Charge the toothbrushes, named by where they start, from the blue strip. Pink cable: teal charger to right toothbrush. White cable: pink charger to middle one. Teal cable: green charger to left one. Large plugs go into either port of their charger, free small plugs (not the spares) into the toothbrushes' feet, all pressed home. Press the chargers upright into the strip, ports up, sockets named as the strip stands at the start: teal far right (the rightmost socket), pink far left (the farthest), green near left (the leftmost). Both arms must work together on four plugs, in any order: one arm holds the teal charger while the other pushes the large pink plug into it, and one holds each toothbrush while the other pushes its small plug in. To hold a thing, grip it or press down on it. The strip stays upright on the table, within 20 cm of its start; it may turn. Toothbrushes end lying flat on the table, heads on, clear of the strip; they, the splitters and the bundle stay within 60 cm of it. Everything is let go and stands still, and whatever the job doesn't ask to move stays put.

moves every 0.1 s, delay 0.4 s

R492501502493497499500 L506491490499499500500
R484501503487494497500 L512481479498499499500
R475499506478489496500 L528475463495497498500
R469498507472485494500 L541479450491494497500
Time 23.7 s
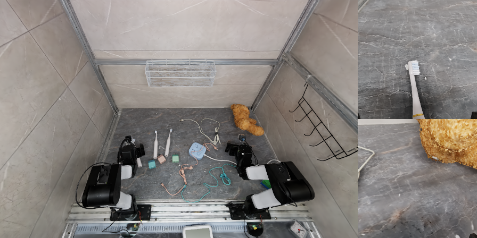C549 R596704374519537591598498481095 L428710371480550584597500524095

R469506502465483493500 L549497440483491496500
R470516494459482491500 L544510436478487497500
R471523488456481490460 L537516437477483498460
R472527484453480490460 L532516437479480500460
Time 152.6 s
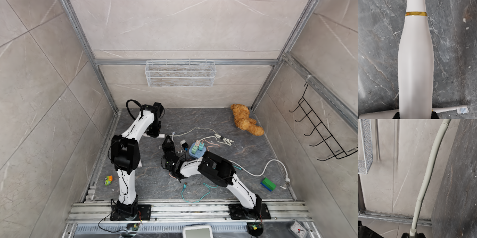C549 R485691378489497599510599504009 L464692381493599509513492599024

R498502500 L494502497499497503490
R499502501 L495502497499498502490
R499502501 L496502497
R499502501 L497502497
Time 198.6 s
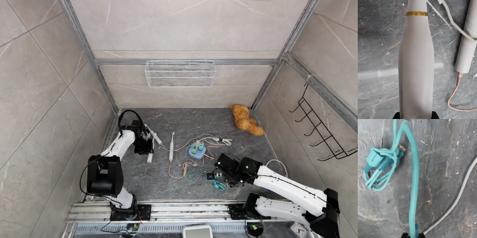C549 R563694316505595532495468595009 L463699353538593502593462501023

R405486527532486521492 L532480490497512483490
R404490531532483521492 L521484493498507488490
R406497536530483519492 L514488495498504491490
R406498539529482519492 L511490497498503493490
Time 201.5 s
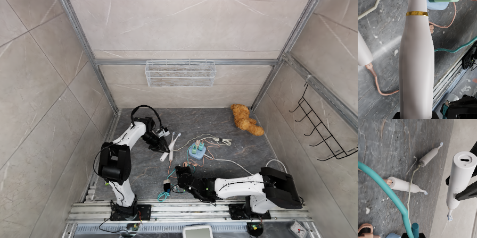C549 R499693329452546575481411542009 L486689349566571477567430475023

R476480501516493507492 L518489496500506487490
R478481502515493507492 L514491495499504489490
R482480503514493507492 L511492496499503492490
R485482503513493506492 L508493496499502493490
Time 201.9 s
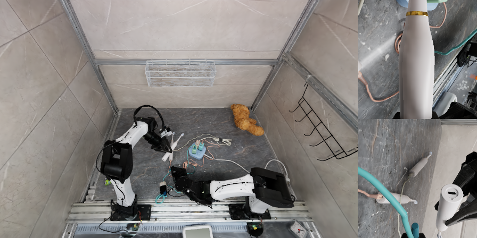C549 R493692328448538576481408533009 L489689349569568474562427472023

R487484503511493505492 L507493497499502494490
R489487503510494504492 L506494497499501495490
R492491503508495503492 L505495497499501496490
R497493503506496502492 L504495497499501496490
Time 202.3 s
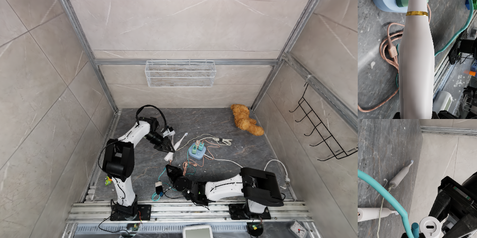C549 R485688329441524577485403518009 L494687349573562471553422468023

R500494504504496501492 L503496497499501497490
R503496506502497501492 L503496497499500497490
R503499504502497500492 L502496497499500497490
R503500501501497500492 L502497498
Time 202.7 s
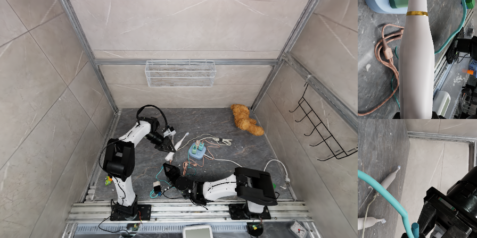C549 R482686330438515577488401510009 L495687349574560470551421468023

R502500498501497499492 L501498498
R503502498501497499492 L500499498
R503502498
R503501498
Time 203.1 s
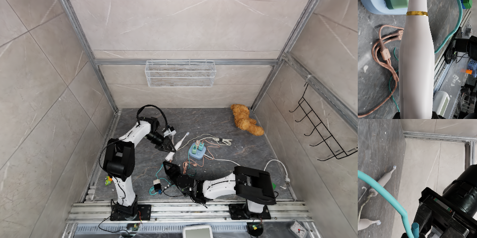C549 R482685332437513577490401508009 L495686349575559470550420467023

R503500499
R502498500
R501496500
R500495500
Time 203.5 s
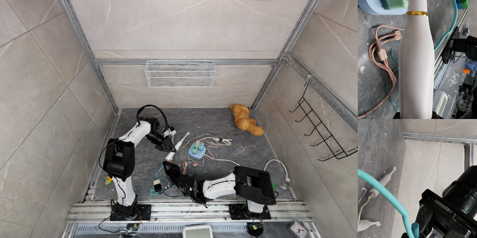C549 R482685332436513576489401508009 L495685348576558470549419468023

R500495499
R501496500
R501497500
hold
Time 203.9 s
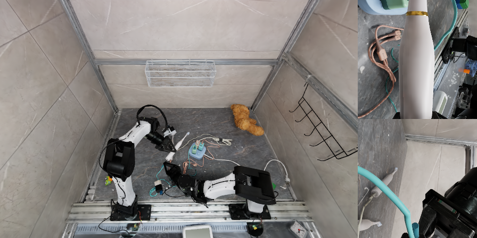C549 R483686332435514575487401507009 L495685348576558470549419468023

hold
hold
hold
R501500501
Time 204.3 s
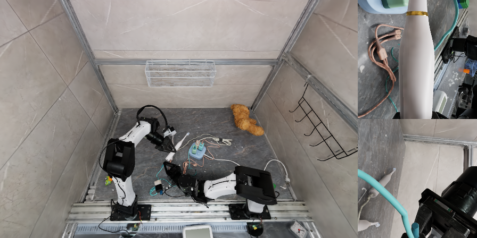C549 R483685331435513575489401507009 L495686348576557469549419468023

R501501502
R502501503
R502500504
R502500504
R502499504
R502499503
R502499504
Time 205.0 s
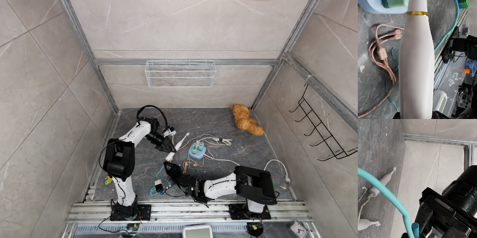C549 R483685332435513575488401507009 L495686348576557469549419468023

R501499503
R501499502
R501499502
R501499502
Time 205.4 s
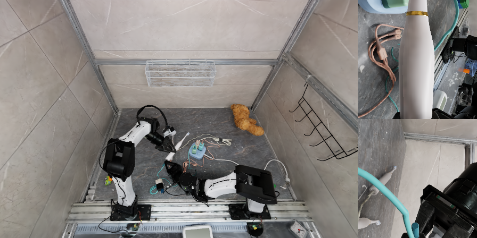C549 R484685333435513575488401507009 L495686348576557469549419468023

R501499502
R501499502
R501499502
R501499502
R501499502
R501499502
R501499502
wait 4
R504499505500503500492 L499500497498500501490
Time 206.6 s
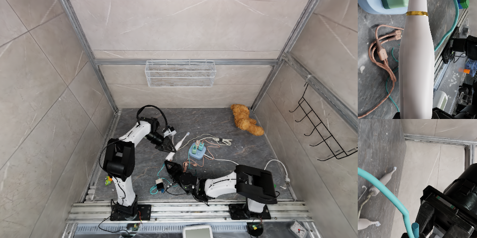C549 R484685333435513575488401507009 L495686348576558470549419468023

R507500509501505500492 L498501494496500502490
R512500513501508499492 L496501490494500503490
R516500517501511499492 L495501487492501505490
R520501521501514499492 L493502483490501506490
R525501525501516498492 L492502480488501507490
R524501525501516498492 L492502480489501507490
R528502528502518498492 L490503477487501508490
R530502530502520498492 L489503475486502509490
R532502532502521498492 L489504473485502510490
R532502532502521498492 L489504473485502509490
R533503532502521497492 L488504472484502510490
R535503534502523497492 L487504470483502510490
R537503536502524497492 L487504468482502511490
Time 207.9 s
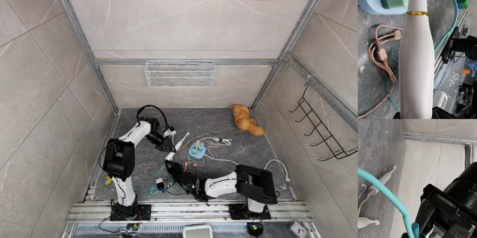C549 R485685334435513575488401507009 L495686348576557469549419468023

R539503538502525497492 L486504467482502512490
R539503538502525497492 L486505467481502512490
R539503538502525497492 L486504467481502512490
R539503537502525497492 L486504467481502511490
R539503537502525497492 L486504467481502511490
R539503537502525497492 L486504467481502511490
R539503538502525497492 L486504467481502512490
R539503538502525497492 L486504466481502512490
R539503537502525497492 L486504467482502512490
R539503537502525497492 L486504467481502511490
R529503527502518498492 L486504466481502511490
R518502517501512499492 L486504466481502511490
R508501507500505500492 L486505466481502512490
R498500498500499500492 L486505466481502512490
L486505467482502511490
R501499503 L488503470483502510490
R503499505500503500514 L490502473484502509490
R505499507500504500508 L491501474485502508490
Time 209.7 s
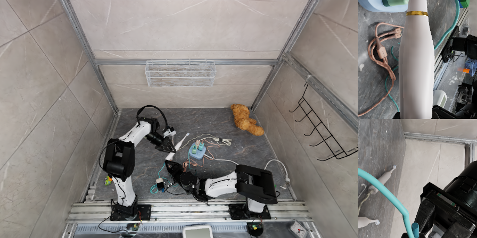C549 R485685334435513575488401507009 L495686348576558469549419468023

R505500508501505500506 L492501474485502508490
R506504509500506499500 L493501476486502507490
R507504510500506499500 L493501477487502507490
R507504509500506499500 L493501477487502507490
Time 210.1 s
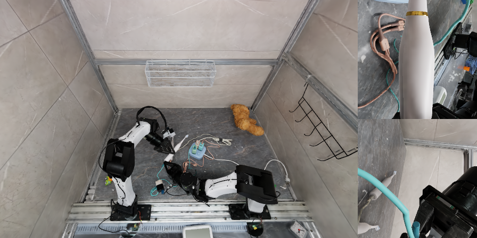C549 R483685332432513572488401507011 L494687346574559467552419471023

R507504509500506499500 L493501477487502507490
R517502498500506499500 L497500486492501504490
R526500487500506499500 L500498494497500501490
R534495478500506498500 L504497503501500498490
R533489472500505499500 L507497512506499495490
R530485456 L498502517508495500490
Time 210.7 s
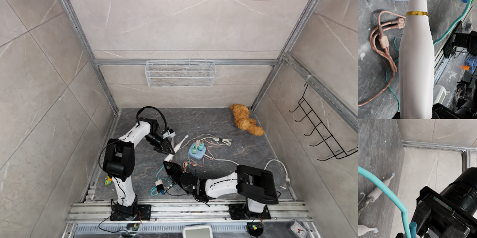C549 R483684331431512571489401507018 L493687345573559466552419472023

R533485445497498497500 L488507519508491506490
R530493452497498495500 L475513519506484514490
R524500463497498493500 L464519521506478521490
R512515479498499490500 L458524524505474526490
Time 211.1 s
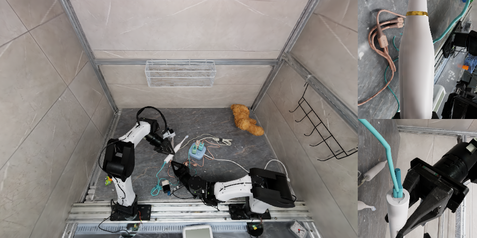C549 R494678328437509577492400505018 L494687345573559466552419472023

R504524487498498489500 L457526526505473529490
R498524489499497490500 L456527528505472530490
R496521489499496492500 L454528529506471530490
R495518488499495494500 L452528529506470531490
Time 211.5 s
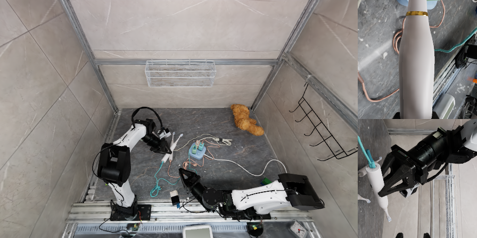C549 R503668315436506577498400506018 L489689347571567477561426474023

R494517487498494494500 L450528530507470531490
R494516489499495495500 L449528531507470531490
R494511493499496496500 L447529531508469531490
R496507496499497498500 L447530531509469532490
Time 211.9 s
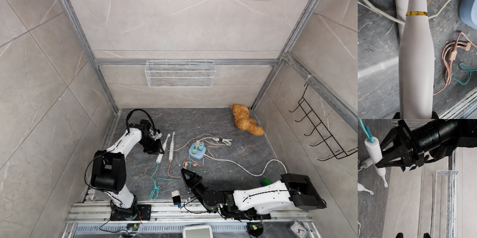C549 R506669315439509579494400506018 L476697351551586495586449492023

R498502498 L447532531509469532490
R499500499 L457530528508475526490
R499499499 L467530526507481520490
L478528520506487513490
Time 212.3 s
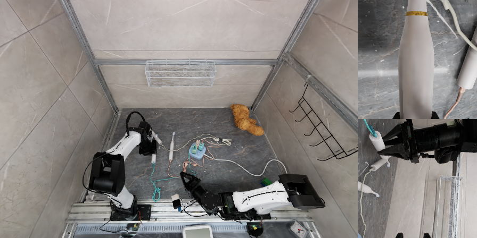C549 R505673313437512577489401507018 L465704355528596505595472511023

R500498500 L485525517506491509490
R500498500 L490519516506494506490
L492514515505496505490
R500498500 L493510514504496505490
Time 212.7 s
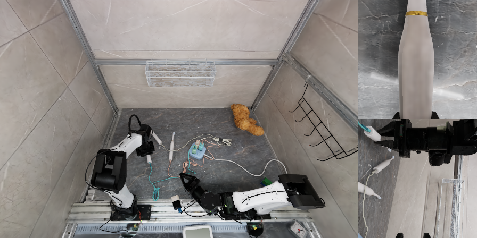C549 R504674312436513576488401507018 L453714359501599511594496533023

R500498500 L494508513504496504490
L493508511503496504490
L493507510503497504490
L494507509502497504490
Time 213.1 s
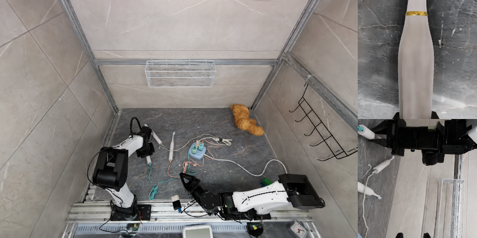C549 R504674312436513576488401507018 L451718360497599513593498536023

L494507509502497504490
L494506508502497504490
L496503506502498503490
L498501504
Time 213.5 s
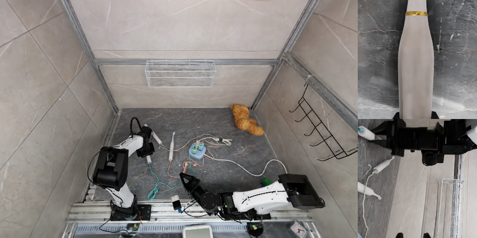C549 R504674312436513576488401507018 L451718361497599514593497536023

hold
hold
hold
hold
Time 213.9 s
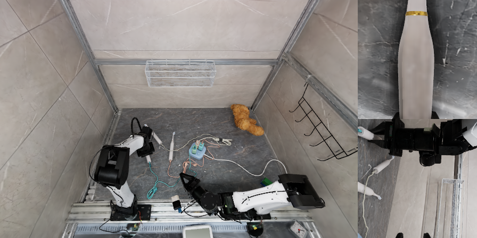C549 R504674312436513576488401507018 L450720362494599516592500538024

L500500500500500500523
L500500500499500500523
L500500500499500500520
hold
L501497501
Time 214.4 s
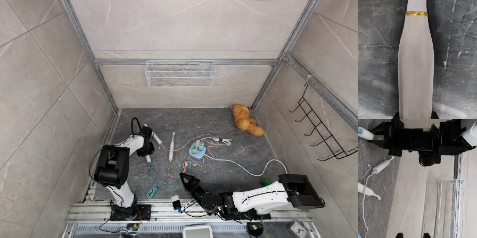C549 R504674312436513576488401507018 L450720363493598516592500539023

L501496502
L502484500
L503472497
L506467488504500500500
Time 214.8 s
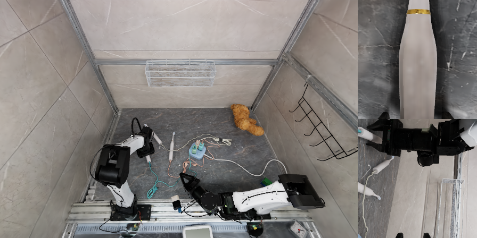C549 R504674312436513576488401507018 L449721363493599515592501539045

L508464480506500501500
L513461467510500504500
L513463457510499506500
L509472459508498506500
L503479468506497505500
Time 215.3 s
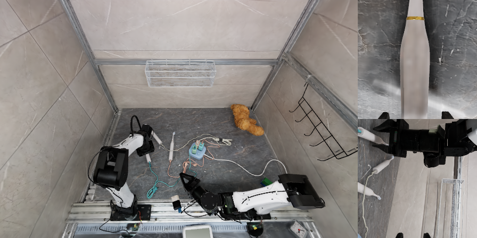C549 R504674312436513576489401507018 L451714363493598518592499539045

L496492481502496504500
L493501486499496504500
L493505491498497503500
L495505492498499502500
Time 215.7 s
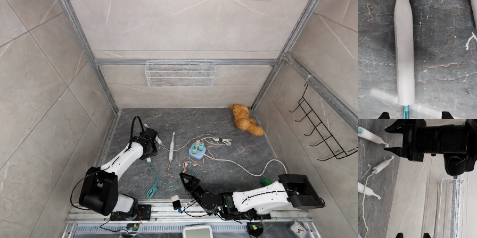C549 R504674312436513576489401507018 L457701353491595531593497536045

L497504493
L497504493
L498503494
L499501496
